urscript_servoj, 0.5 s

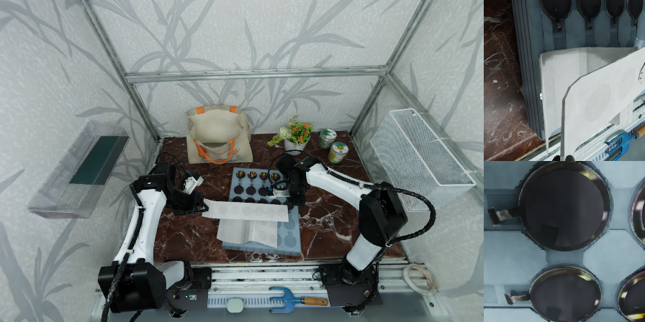R joints 33 101 75 -64 1 -50, 265 -132 87, 0 -1 -100, 99 -13 0, 7. L joints 4 71 65 -80 37 9, 197 212 197, 7 -60 -79, -15 -79 59, 0. Camera -106 65 881, 60 1 -80, -2 -100 -3
servoj([0.5719, 1.7571, 1.3133, -1.1154, 0.0187, -0.8714]) # right
rq_move(236) # right
servoj([0.0656, 1.2374, 1.1281, -1.4027, 0.6376, 0.1614]) # left
rq_move(254) # left

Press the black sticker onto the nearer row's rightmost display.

servoj([0.2090, 1.5054, 1.2989, -1.3580, 0.0219, -1.2418]) # right
rq_move(237) # right
servoj([0.0122, 1.2090, 1.6575, -1.4399, 0.4189, 0.0888]) # left
rq_move(255) # left
